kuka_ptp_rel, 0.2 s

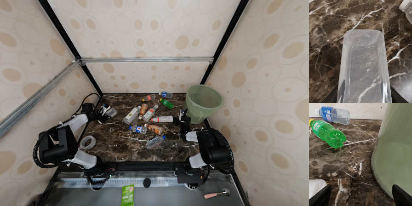R joints 5 90 23 39 12 0, 382 -303 70, 88 -12 -47, -9 -99 9, 95. L joints 18 94 57 -23 27 47, 385 349 93, 56 -29 -77, -57 -82 -10, 55. Camera -59 -59 799, 64 -1 -77, -1 -100 1

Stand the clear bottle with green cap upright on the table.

L: PTP_REL {A1 -2.54, A2 3.60, A3 6.72, A4 -3.73, A5 -6.05, A6 5.10}
L: GRIP(13.8)
